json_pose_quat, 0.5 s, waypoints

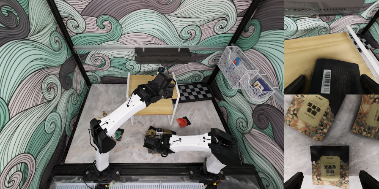R 140 -31 35, 32 1 -95, 0 -100 -2, 93. L 384 -43 356, 80 -30 -52, -28 -95 12, 92. Camera -131 74 890, 64 0 -76, 0 -100 0
{"right": {"position": [0.140, -0.031, 0.035], "rotation": [0.008, -0.987, 0.000, -0.162], "gripper": 0.093}, "left": {"position": [0.384, -0.043, 0.356], "rotation": [0.120, 0.868, -0.095, 0.473], "gripper": 0.092}}

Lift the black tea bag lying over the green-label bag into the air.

{"right": {"position": [0.142, -0.037, 0.055], "rotation": [-0.001, -0.987, 0.002, -0.160]}, "left": {"position": [0.382, -0.040, 0.366], "rotation": [0.126, 0.860, -0.085, 0.487], "gripper": 0.093}}
